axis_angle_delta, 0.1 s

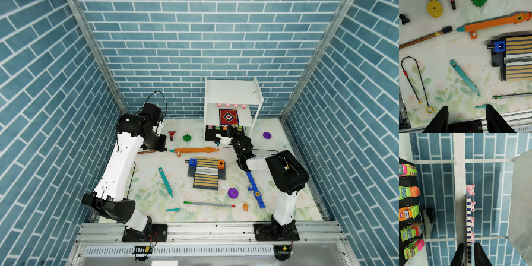R 501 -126 177, 98 22 1, -1 1 100, 14. L 287 233 292, 30 -5 -95, -14 -99 0, 45. Camera -122 58 892, 63 -1 -78, -1 -100 0

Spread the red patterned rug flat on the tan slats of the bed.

right position: 0.7 0.1 0.0; rotation: 0.50 0.37 -0.78 0.3; gripper: 1.3
left position: 0.0 0.0 0.0; gripper: 4.5
